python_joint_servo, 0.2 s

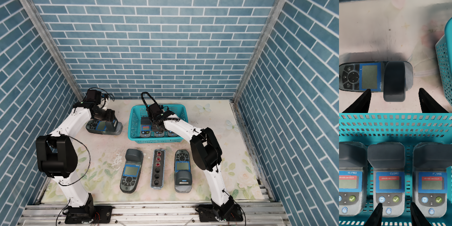R joints 38 123 103 -45 16 31, 433 -23 92, 48 3 -88, 6 -100 0, 39. L joints -1 107 90 -43 3 4, 468 286 147, 50 -6 -87, -10 -99 1, 70. Camera -131 -52 890, 64 -2 -76, -2 -100 1
right.servo_j([0.666, 2.154, 1.797, -0.784, 0.280, 0.542])
right.gripper.move(0.039)
left.servo_j([-0.020, 1.861, 1.570, -0.758, 0.049, 0.068])
left.gripper.move(0.070)

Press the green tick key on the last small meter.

right.servo_j([0.661, 2.182, 1.776, -0.763, 0.252, 0.558])
right.gripper.move(0.024)
left.gripper.move(0.071)
